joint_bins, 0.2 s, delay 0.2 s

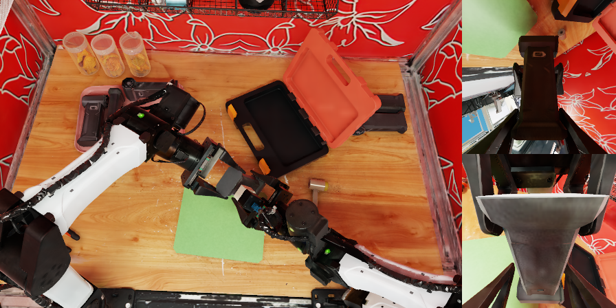R joints 49 69 17 35 5 -25, 241 -49 130, 69 66 -30, 72 -56 42, 73. L joints -32 101 82 -55 60 -79, 233 -13 196, -34 -81 -48, 71 -55 43, 62. Camera -2 -4 852, 41 -1 -91, 0 -100 2

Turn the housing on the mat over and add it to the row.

128 128 128 128 128 128 189 128 128 128 128 128 128 58
